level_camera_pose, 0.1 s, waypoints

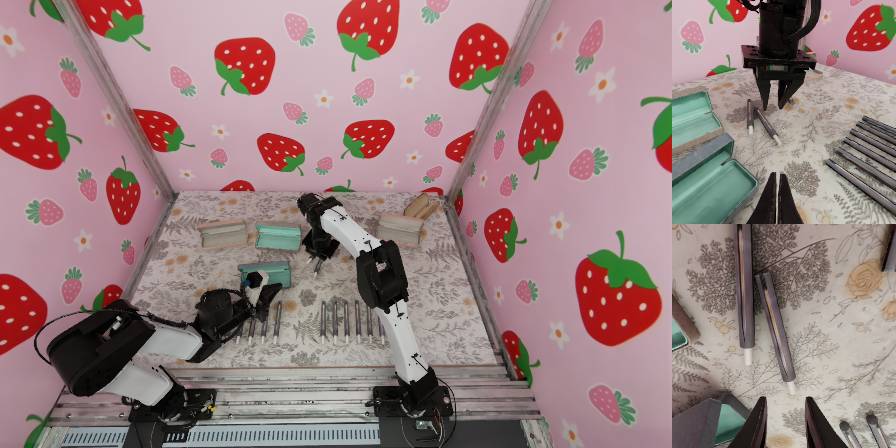R -31 818 551, -7 100 8, 88 9 -47, 29. L -146 777 414, 70 18 69, 70 -1 -72, 3. Camera 893, 2 76 65, 100 -3 0
R492705388493600508588509453029 L463694354570518569570499428003

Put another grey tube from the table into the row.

R493704389493599509588510453029 L463694354571518568569499428003
